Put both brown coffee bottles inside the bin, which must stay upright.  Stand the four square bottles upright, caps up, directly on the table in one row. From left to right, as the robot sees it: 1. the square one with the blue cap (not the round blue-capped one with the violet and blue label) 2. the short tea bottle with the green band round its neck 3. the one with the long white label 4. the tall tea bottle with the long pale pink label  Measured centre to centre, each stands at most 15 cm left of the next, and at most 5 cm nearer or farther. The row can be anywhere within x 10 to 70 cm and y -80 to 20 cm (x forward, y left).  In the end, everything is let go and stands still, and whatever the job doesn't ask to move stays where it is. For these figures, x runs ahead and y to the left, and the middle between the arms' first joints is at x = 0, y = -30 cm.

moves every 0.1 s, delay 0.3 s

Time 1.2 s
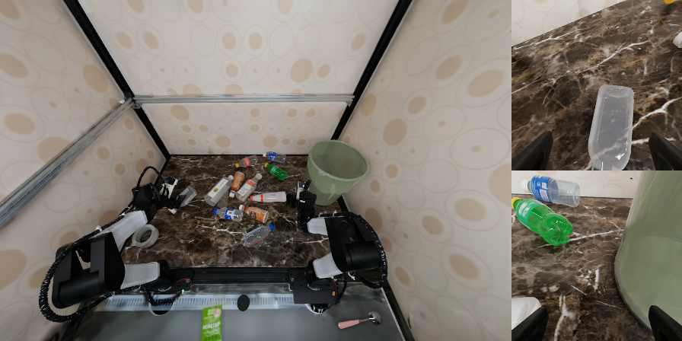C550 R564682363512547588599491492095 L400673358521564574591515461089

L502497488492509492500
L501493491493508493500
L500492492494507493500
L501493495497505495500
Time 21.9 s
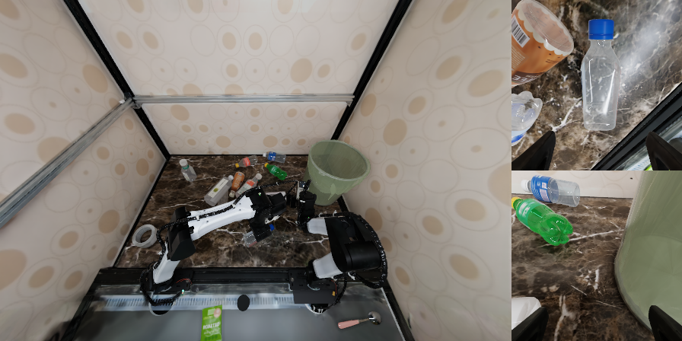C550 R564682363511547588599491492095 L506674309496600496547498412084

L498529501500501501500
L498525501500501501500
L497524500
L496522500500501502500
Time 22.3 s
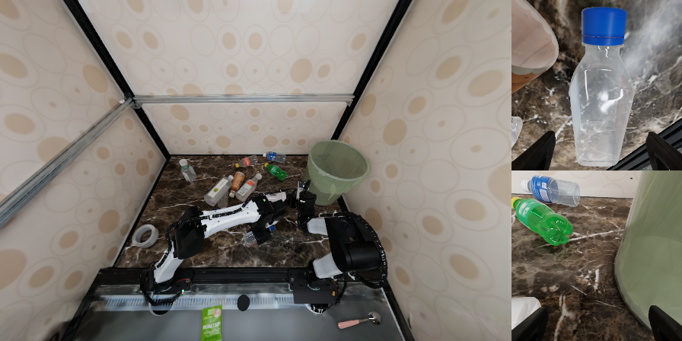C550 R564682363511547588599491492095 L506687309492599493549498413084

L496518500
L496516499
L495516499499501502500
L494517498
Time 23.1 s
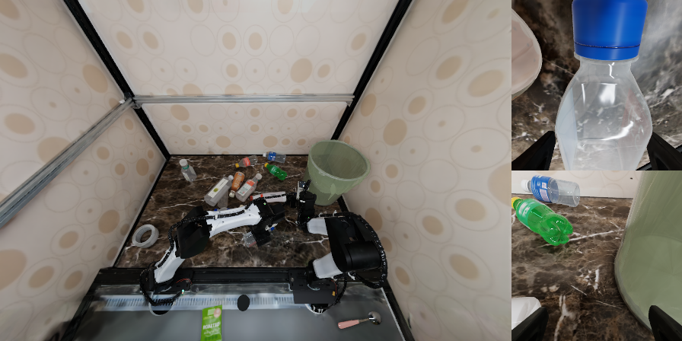C550 R564682363511547588599491492095 L506693308491599493549498413084

L496505500
L496505500
L496505500
L496505500
L496504499
L497504499
L498503499
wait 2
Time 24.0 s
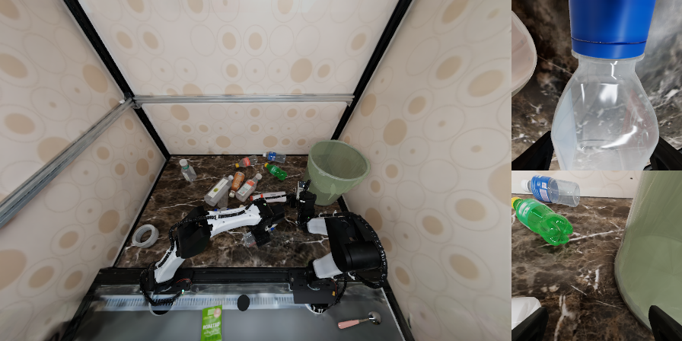C550 R564682363511547588599491492095 L505694308490599492549498413084

hold
hold
L500500501501500499460
L500500500501500499460
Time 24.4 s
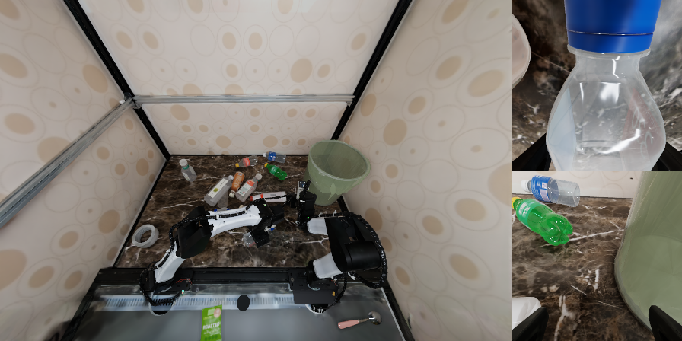C550 R564682363511547588599491492095 L505695308489599492548498412084

L500499500500500500460
L501497501500500499460
L501497501500500499460
L501497500500500499460
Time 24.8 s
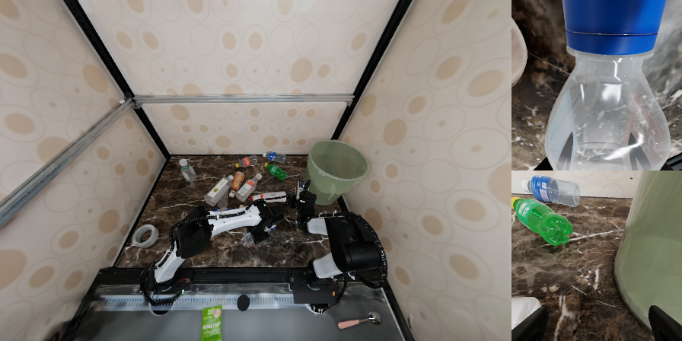C550 R564682363511547588599491492095 L505695308489599492548498412050

L501497500501500499460
L499482500
L497466499
L496456500
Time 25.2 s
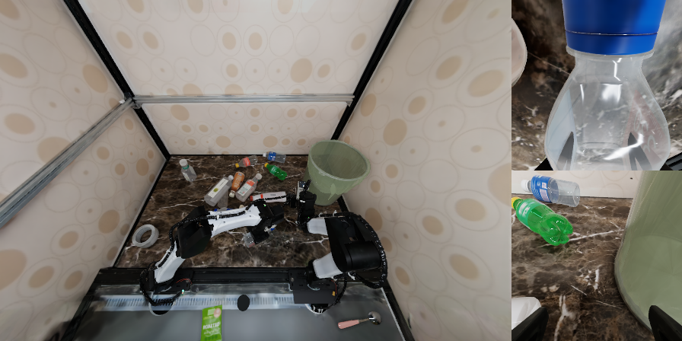C550 R564682363511547588599491492095 L505695308489599492548498412050

L498447501502500497490
L500445503503500495490
L498447502502500495490
L495454506503499494490
L493460511503498492490
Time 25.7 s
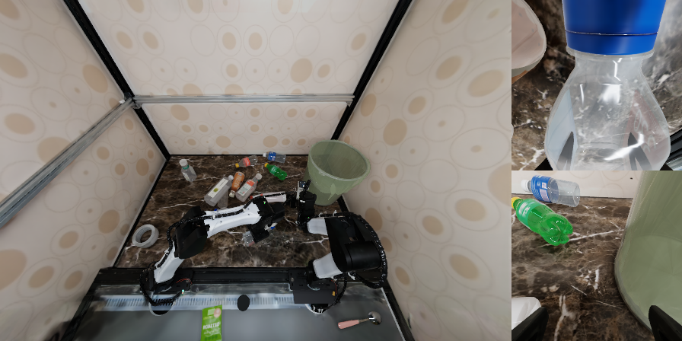C550 R564682363511547588599491492095 L504688308490599492548498412050

L487454527505493487490
L484447542508489482490
L475445551510486480490
L471445553512485479490
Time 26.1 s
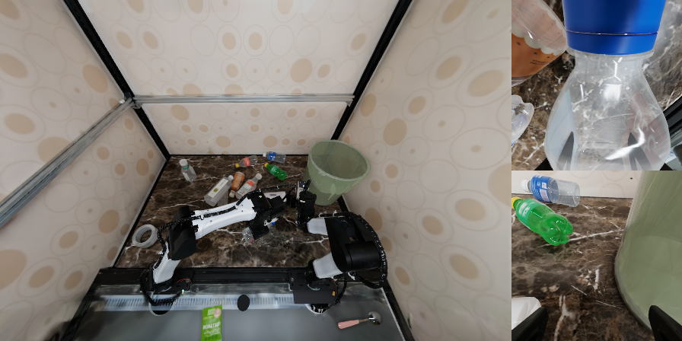C550 R564682363511547588599491492095 L504676310497600495549497413050

L472455545512487482490
L476463538511489485490
L481469533511490486490
L488476525509493489490
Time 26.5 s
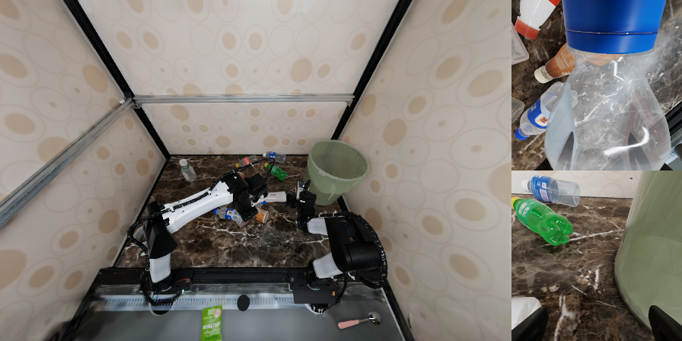C550 R564682363511547588599491492095 L494662325511599504561496421050

L485476526509493489490
L482474528511492488490
L476471532512490487490
L482472528511492488490
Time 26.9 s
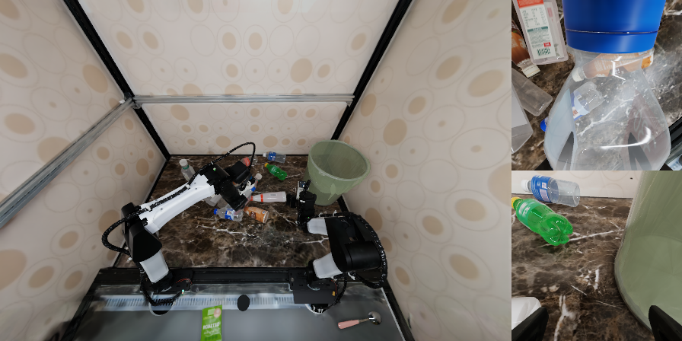C550 R564682363511547588599491492095 L486656334519597512569496428050

L483472528512492488490
L481475529513492489490
L474475531514490489490
L480475528513491490490
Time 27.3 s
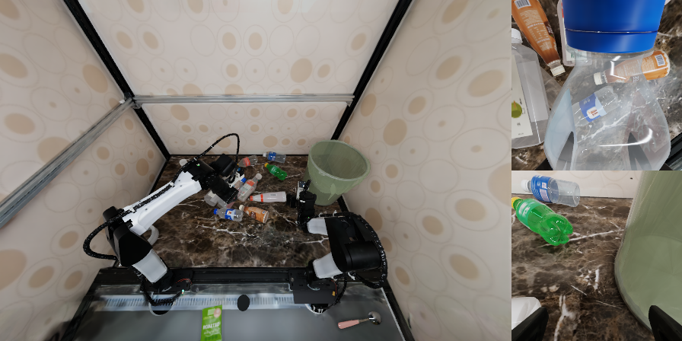C550 R564682363511547588599491492095 L477651342525594522576495436050

L480474529514492490490
L478475530515491490490
L470476533516489490490
L476476528515491491490
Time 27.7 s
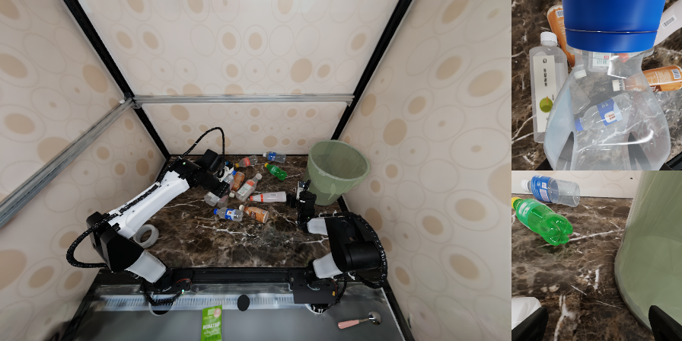C550 R564682363511547588599491492095 L468648348527591531582495444050

L477475529516492491490
L476475530517492491490
L469477532517490491490
L475476529516492493490
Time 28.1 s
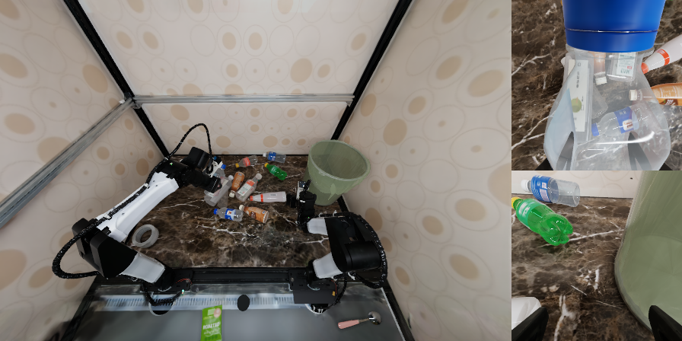C550 R564682363511547588599491492095 L458647354527588540588494452050

L475475528517493493490
L473476529518492494490
L465478530519490494490
L473476527518492495490
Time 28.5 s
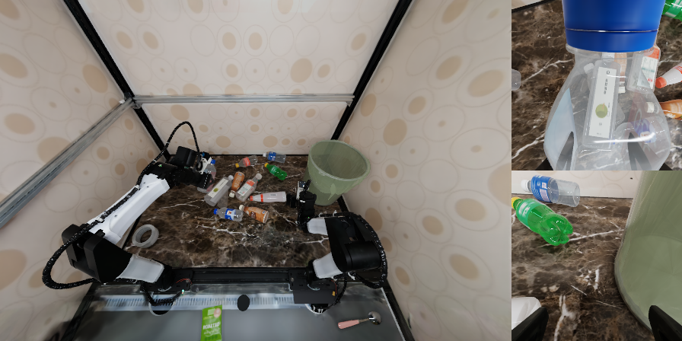C550 R564682363511547588599491492095 L448646360526583549592494462050

L473476528519493495490
L471476528520493495490
L463478529520491496490
L471476526518493497490
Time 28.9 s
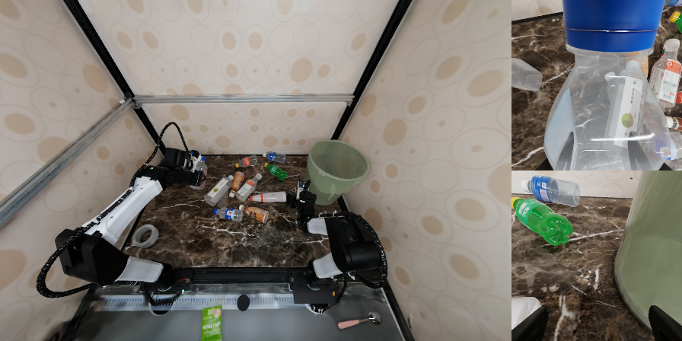C550 R564682363511547588599491492095 L437647365522579557596494471050

L473478527518494497490
L471482527518494498490
L464489528517492498490
L470488525516494499490
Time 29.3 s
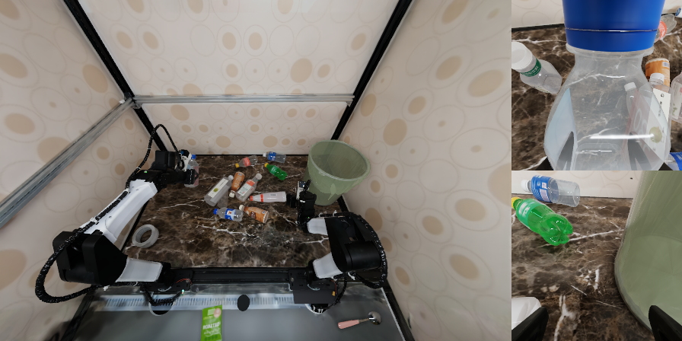C550 R564682363511547588599491492095 L425648370517573566598494481050

L469486527518494499490
L467488527518494500490
L460491528519493500490
L466489526517495500490
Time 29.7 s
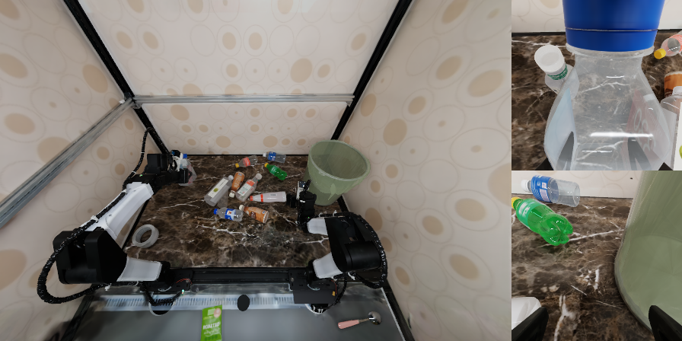C550 R564682363511547588599491492095 L415650374512569572599494489050

L467488526519495501490
L465486526520496501490
L460489526521495502490
L468486524519496502490
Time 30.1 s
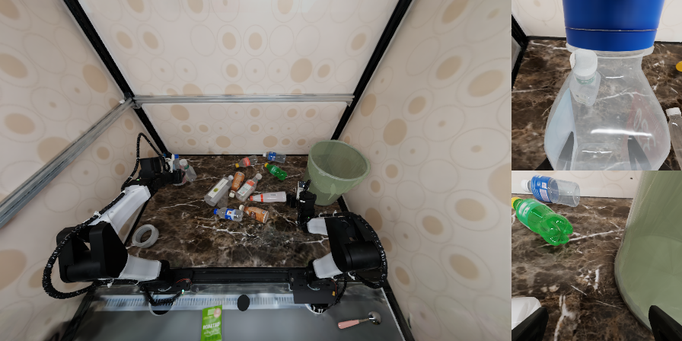C550 R564682363511547588599491492095 L403654377506563577600494498050

L469486524520497503490
L468485525522498504490
L461489525523497504490
L458493527525497504490
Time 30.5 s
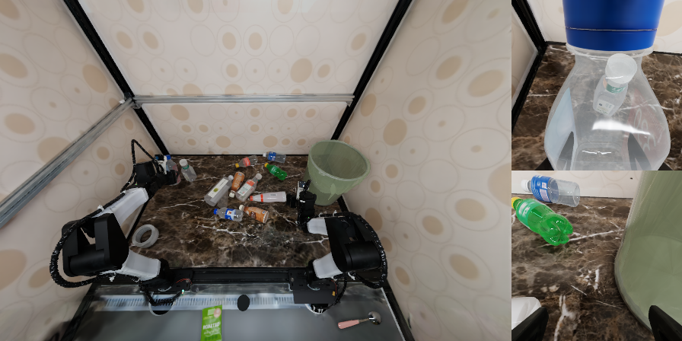C550 R564682363511547588599491492095 L393658380501558582600493504050

L461491529528499505490
L472482526526501506490
L476475529529502507490
L478469533532504508490
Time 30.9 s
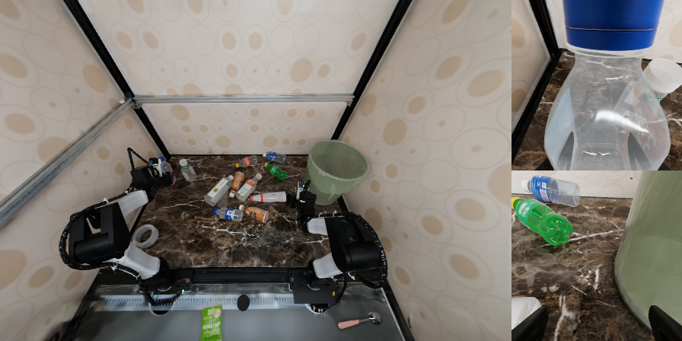C550 R564682363511547588599491492095 L381667385496548588599493509050

L480479533532505509490
L483487529531506509490
L489474524528505509490
L493466520526505508490
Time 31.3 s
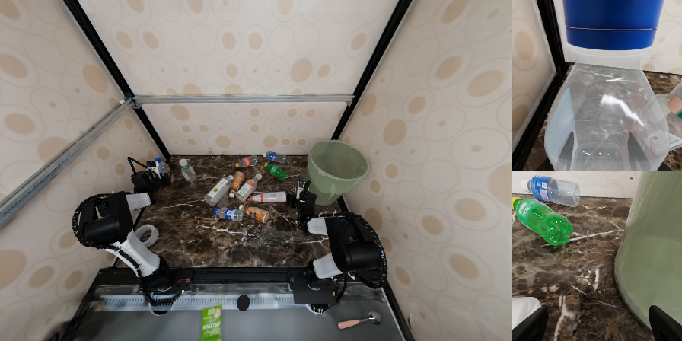C550 R564682363511547588599491492095 L375671390496536593600494507050

L495462517523504508490
L495468515521503507490
L495478512517502506490
L495481510515501505490
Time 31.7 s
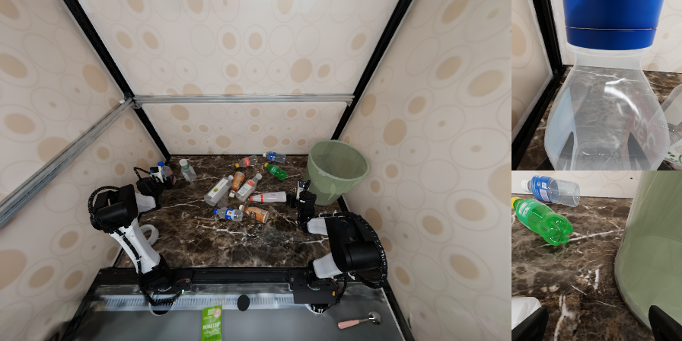C550 R564682363511547588599491492095 L373679394499526597600496502050

L495478510514501505490
L495473510514501505490
L495474509512501504490
L495477508510500503490
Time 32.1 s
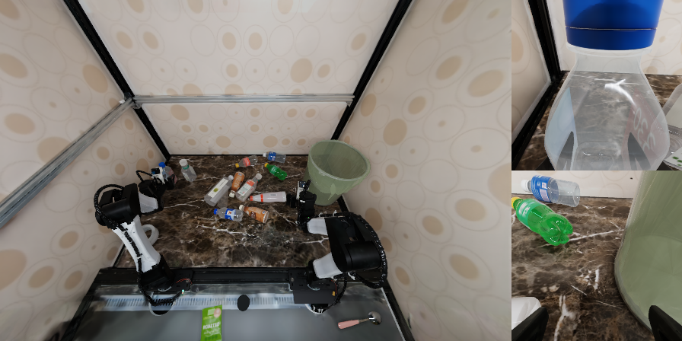C550 R564682363511547588599491492095 L373682395500521598600498500050

L495480507508500502490
L495481507507500502490
L495481507507500502490
L495481507507500502490
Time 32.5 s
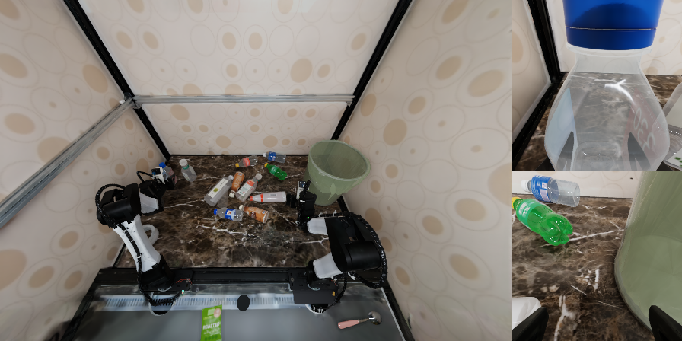C550 R564682363511547588599491492095 L373682395500520598600498500050

L495480507508500502490
L495480507508500502490
L496481506508500502490
L496484504506500502490
L498490502504500501490
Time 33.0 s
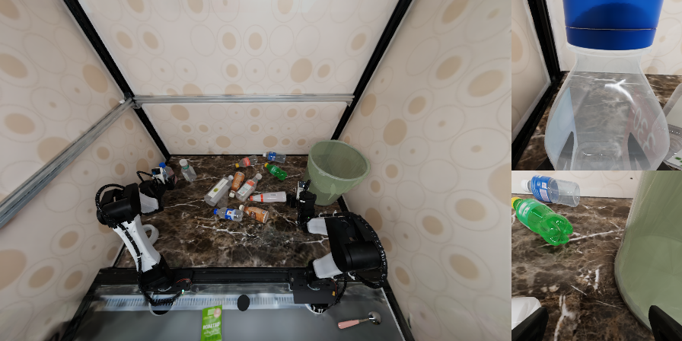C550 R564682363511547588599491492095 L373682396500519598600498500050

L499495501
L500498500
hold
hold
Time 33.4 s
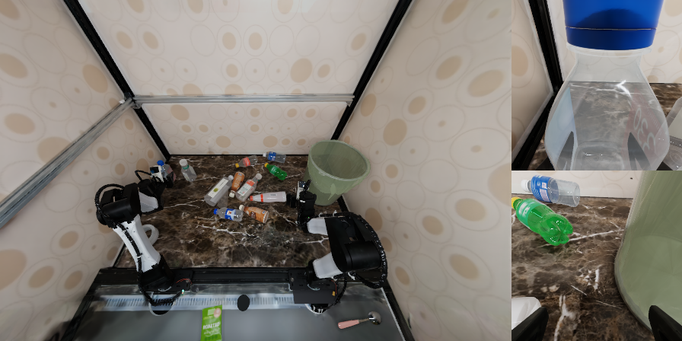C550 R564682363511547588599491492095 L372677397500514599600500500050

hold
hold
hold
hold
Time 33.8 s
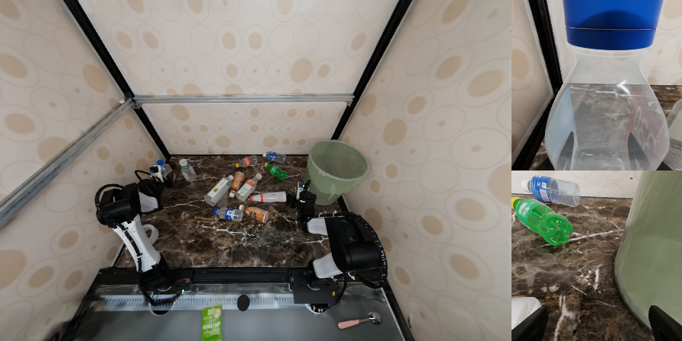C550 R564682363511547588599491492095 L372677397500513599600500500050

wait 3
L499507501501500500490
L499512502501500501490
L499514503502500501490
L499509503
L499502502503500502490
L500499501503500502490
L500500500502500501490
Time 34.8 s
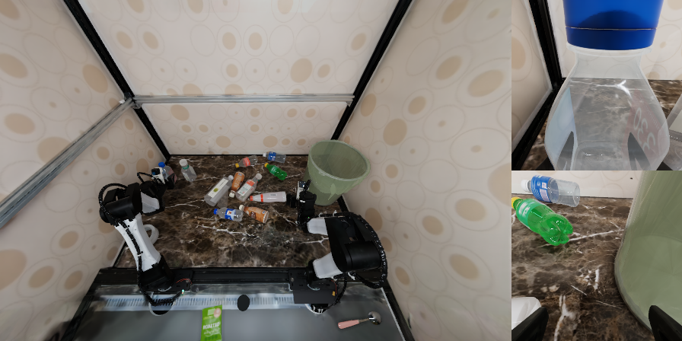C550 R564682363511547588599491492095 L372683397500515599600499500050

L500503500
L500503500
hold
hold
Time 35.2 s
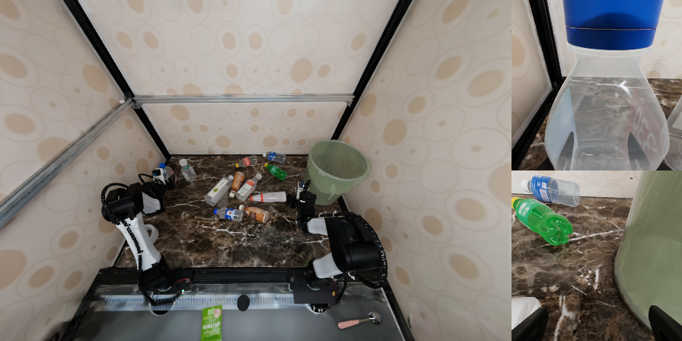C550 R564682363511547588599491492095 L372684397500513599600500500050

L501499500500500500531
L501500499499500500531
L501500499499500500526
hold
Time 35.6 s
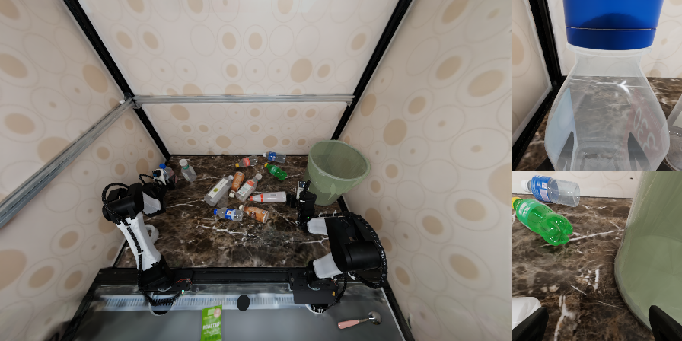C550 R564682363511547588599491492095 L372684397500513599600500500052

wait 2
L503495485497501499500
L505489471496502498500
L505487467495503498500
L500482467495499497500
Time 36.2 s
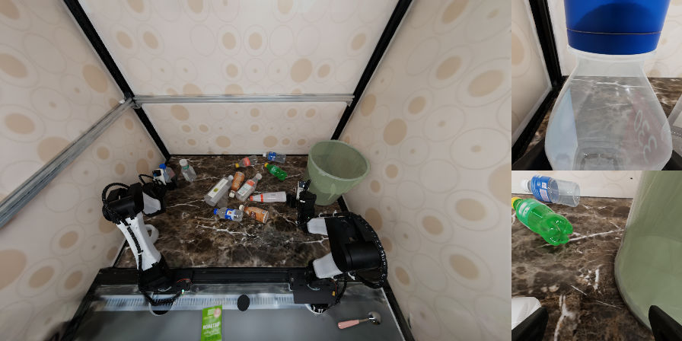C550 R564682363511547588599491492095 L372685397500513599600500500079

L497485468493495496500
L507502467485494492500
L514513470479494489500
L518514479476495489510
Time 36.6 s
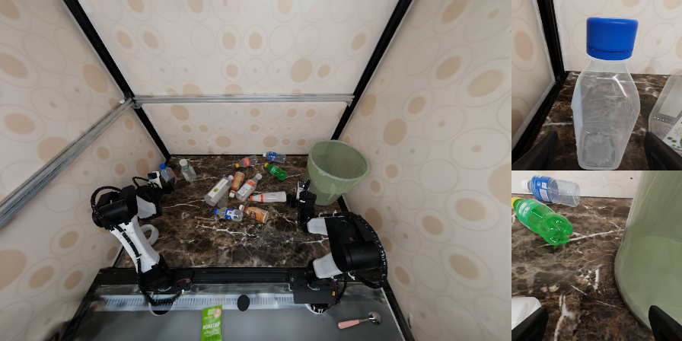C550 R564682363511547588599491492095 L372680386499518598600497501079

L520513484475496489510
L529513485473499490505
L534513484472500492500
L539507486472503494500
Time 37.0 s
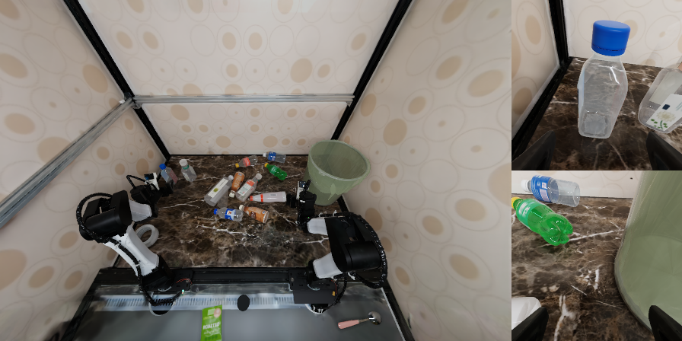C550 R564682363511547588599491492095 L374679381497531595599491506086

L543502488473505496500
L544498488473507498500
L544496487474508500500
L533500485478506501500
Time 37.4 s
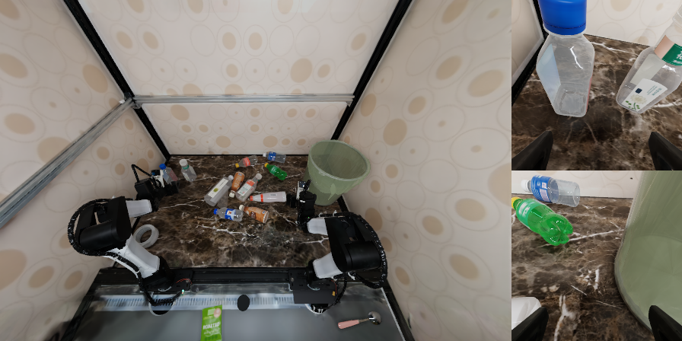C550 R564682363511547588599491492095 L386678379503553584599485505088

L534503483477507503500
L537506482474508504500
L531504485479507504500
L532499484480509505500
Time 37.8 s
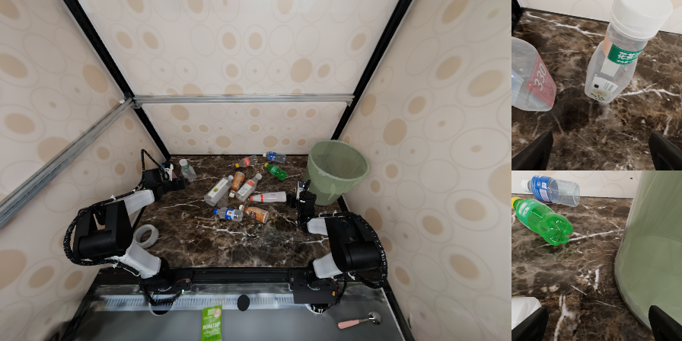C550 R564682363511547588599491492095 L398676379510568573599485501088

L532503480478509505500
L531501481478509506500
L537497482479511507500
L538498479477512508500
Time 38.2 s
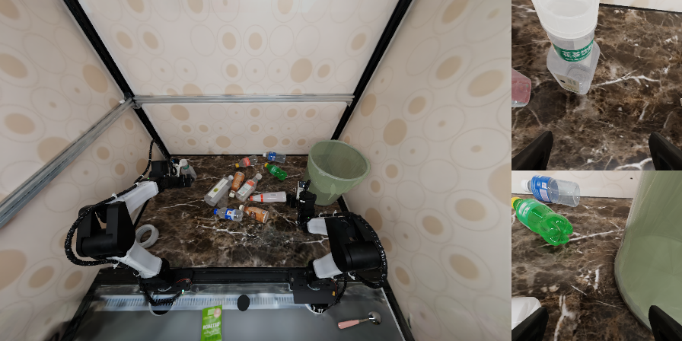C550 R564682363511547588599491492095 L407672379514576563599487494088

L532501478478511508500
L533501475478512510500
L533501471478512511500
L528502473480511510500
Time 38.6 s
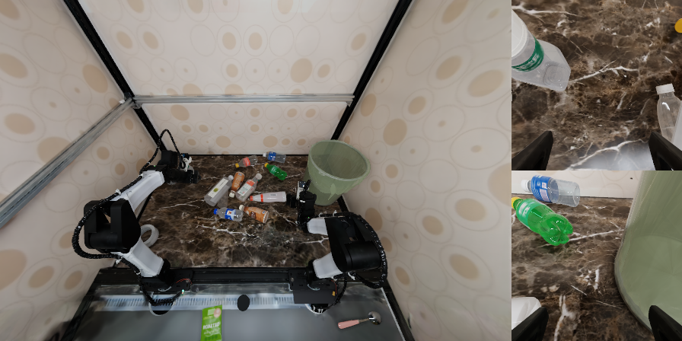C550 R564682363511547588599491492095 L419666379516584551598490485088

L530500473481512511500
L530500473481513512500
L526501475483511511500
L529501473483513512500
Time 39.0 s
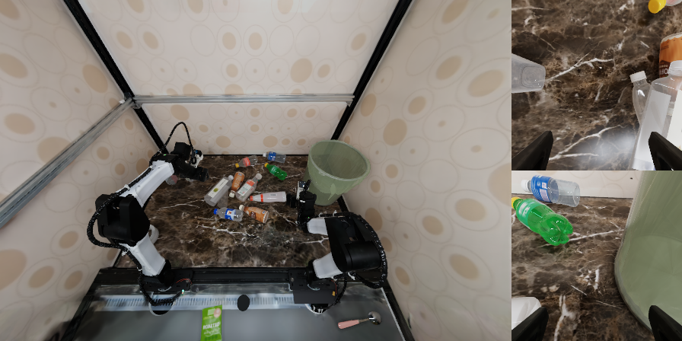C550 R564682363511547588599491492095 L431662377516591539596494474088

L525502470483512513500
L522501472484512512500
L519503471485511511500
L512505471486509511500
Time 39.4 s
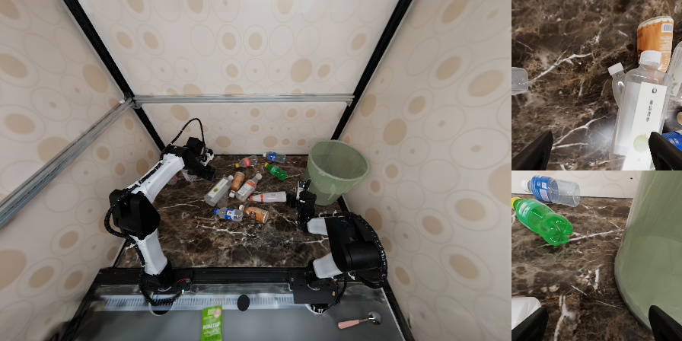C550 R564682363511547588599491492095 L444658375513595528593498462088

L509505473487507510500
L507505475489506509500
L505505478490506509500
L503506479490505508500
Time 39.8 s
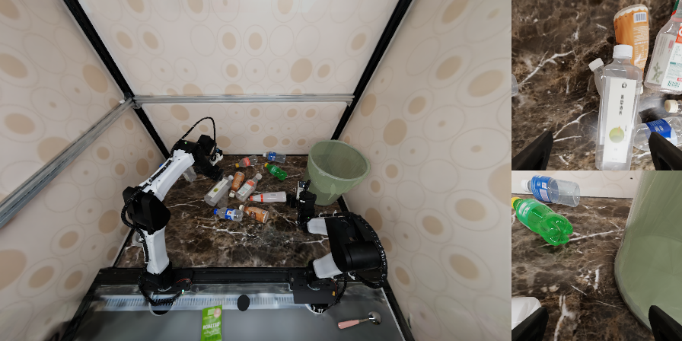C550 R564682363511547588599491492095 L452657372510597521589500454088

L503506481491505508500
L502506485493503506500
L500505489495502504500
L499505491496501503500
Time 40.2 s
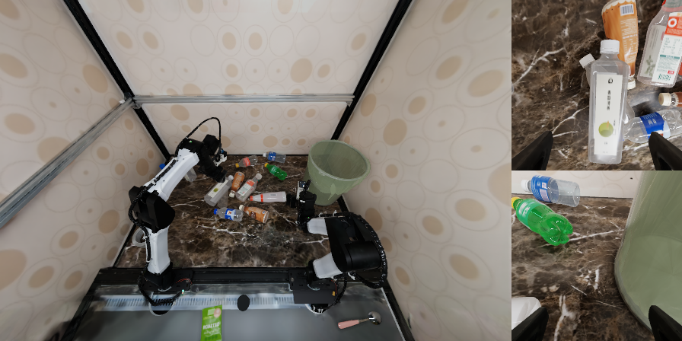C550 R564682363511547588599491492095 L455656370509598517587501451088

L498505492496501503500
L498505491496501503500
L498505491495501503500
L498505491495501504500
L498505490495501504500
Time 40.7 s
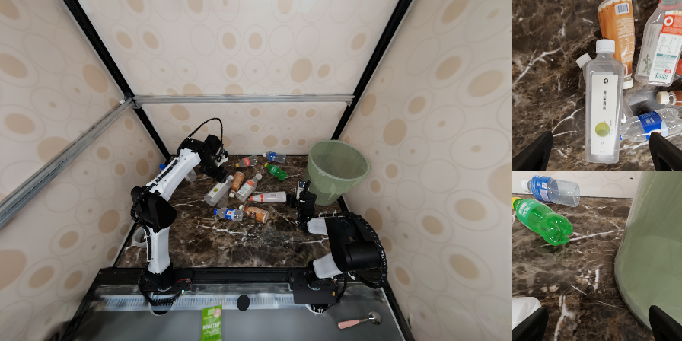C550 R564682363511547588599491492095 L456656369509598517587501450088

L498505490495501503500
L498505491496501503500
L498504494497501503500
L499503496
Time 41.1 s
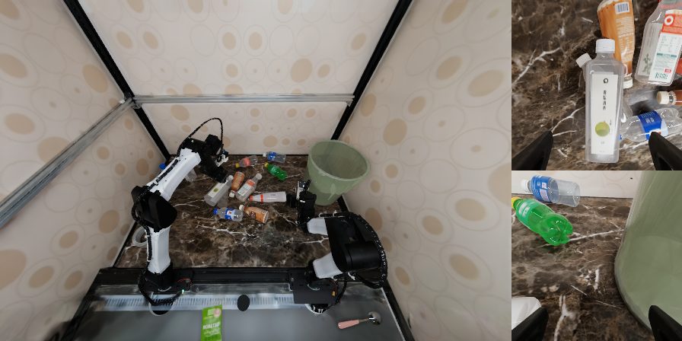C550 R564682363511547588599491492095 L455656369508598516587501450088

L499502498
hold
L500498501
L500498502
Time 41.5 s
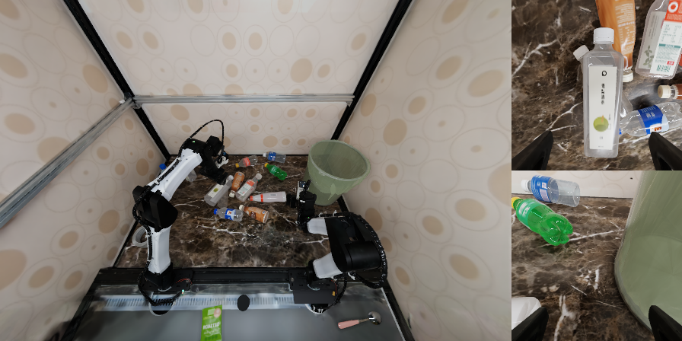C550 R564682363511547588599491492095 L455657367506599513586502449088

L500498502
hold
hold
hold
L500515497494499500500
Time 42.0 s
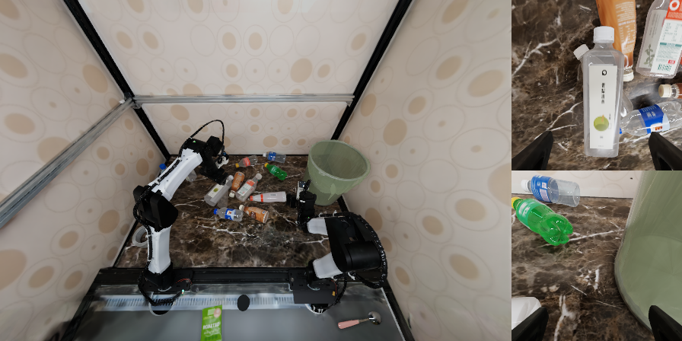C550 R564682363511547588599491492095 L455657367505599513586502449088

L500529494488498500500
L500536492485497501500
L501541494486498502500
L501536498490498501500
L502531500494499501500
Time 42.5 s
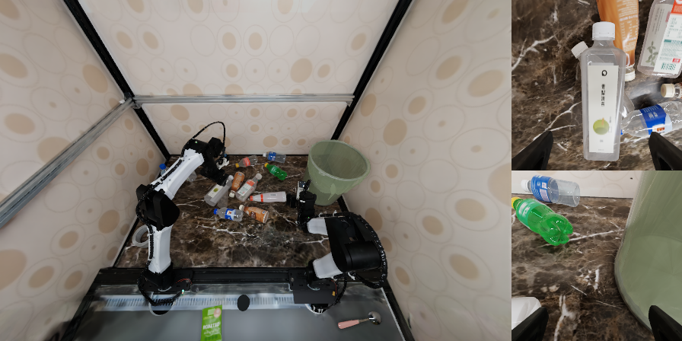C550 R564682363511547588599491492095 L455664367503600506586501449088

L501528500495499501500
L500527498495499501500
L498526496494498501500
L498524495494498501500
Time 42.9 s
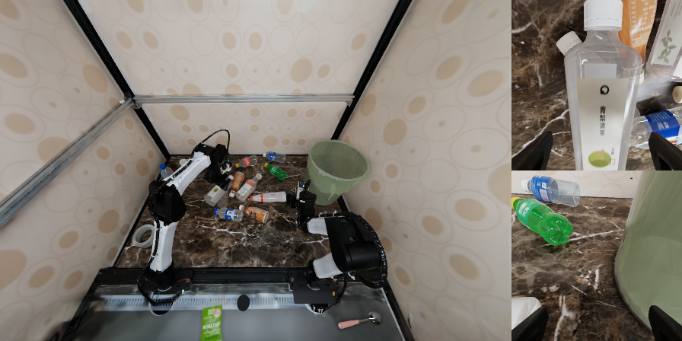C550 R564682363511547588599491492095 L456672367501600499586499449088

L499518495495499500500
L498516494496499500500
L498515492496499500500
L497516491495499501500
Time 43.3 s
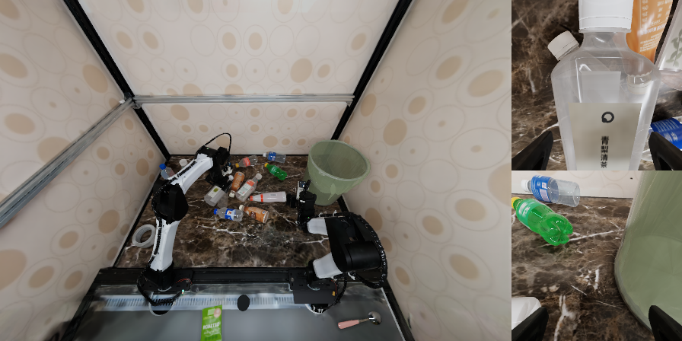C550 R564682363511547588599491492095 L456678368499600496586499449088

L498512493496499500500
L499506495497498500500
L498503495498498499500
L498503495
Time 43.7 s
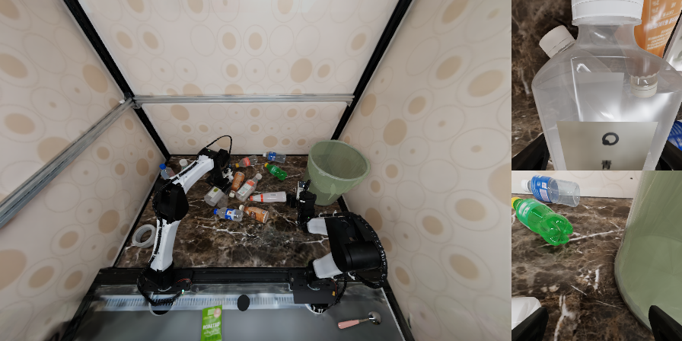C550 R564682363511547588599491492095 L456681367499600495586498449088

L498504495
L499503494497499500500
L499503494497499500500
L498503494497499500500
L498503494497498500500
L498503494497498500500
L499503494
L499503495
L499501496
L500501498
hold
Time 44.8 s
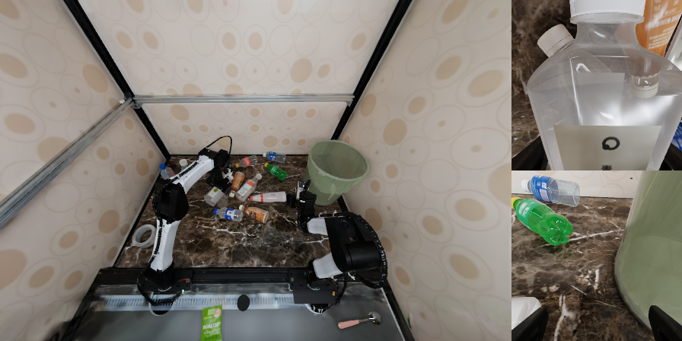C550 R564682363511547588599491492095 L455681366498600494586498449088

hold
hold
hold
L500500501500501500460
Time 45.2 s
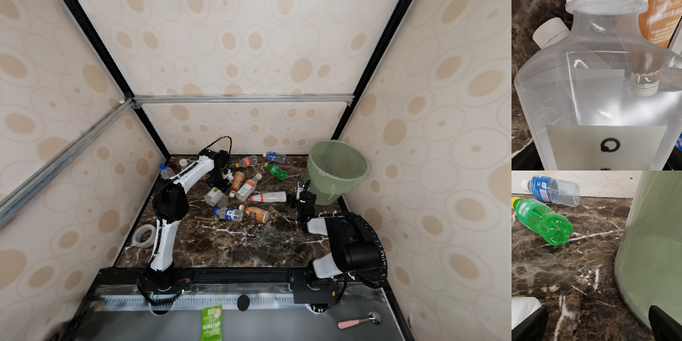C550 R564682363511547588599491492095 L455682366498600493586498450088

L500500501500501500460
L500500501501501500460
L500500501501501500460
L500500501501501500460
